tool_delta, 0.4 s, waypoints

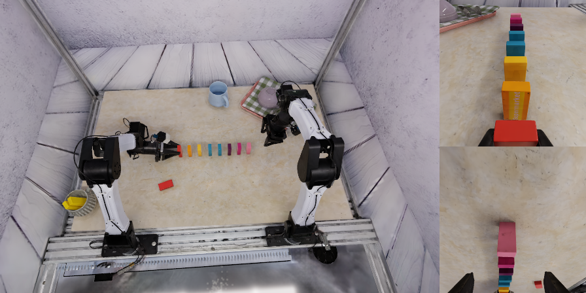R 188 834 493, -35 94 -4, 11 0 -99, 59. L -183 907 476, 96 26 6, 7 0 -100, 29. Camera 955, 0 88 48, 100 0 0

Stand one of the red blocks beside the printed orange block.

R500500500500500500501 L498502502499499500489
